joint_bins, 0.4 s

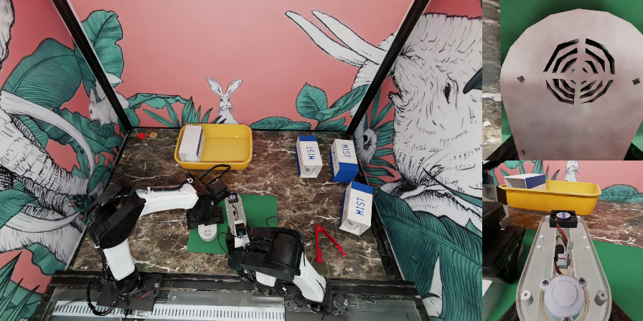R joints 75 121 19 81 57 18, 214 -34 43, 94 27 -21, 28 -96 0, 61. L joints -44 105 63 -46 -3 -61, 226 88 18, 2 2 -100, 28 -96 -1, 86. Camera -106 -73 878, 60 5 -80, 8 -100 0

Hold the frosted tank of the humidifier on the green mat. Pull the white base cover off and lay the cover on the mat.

128 128 128 128 128 128 54 127 127 127 129 127 128 234
